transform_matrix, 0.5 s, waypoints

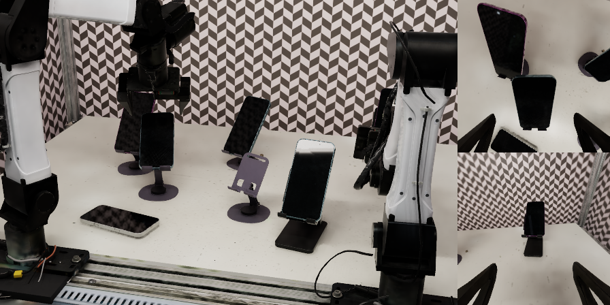R 378 -294 137, 100 -1 -9, -2 -100 -7, 98. L 347 190 174, 45 14 -88, 27 -96 -1, 97. Camera -780 -223 562, 90 21 -38, 22 -97 0
right matrix: 0.085 -0.018 0.996 0.378 -0.069 -0.998 -0.012 -0.294 0.994 -0.068 -0.086 0.137; gripper: 0.098
left matrix: 0.850 0.270 0.452 0.347 0.232 -0.963 0.137 0.190 0.472 -0.012 -0.882 0.174; gripper: 0.097

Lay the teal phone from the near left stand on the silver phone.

right matrix: 0.084 -0.018 0.996 0.378 -0.069 -0.998 -0.012 -0.294 0.994 -0.068 -0.085 0.137
left matrix: 0.860 0.266 0.435 0.369 0.245 -0.964 0.105 0.197 0.447 0.016 -0.894 0.126; gripper: 0.098
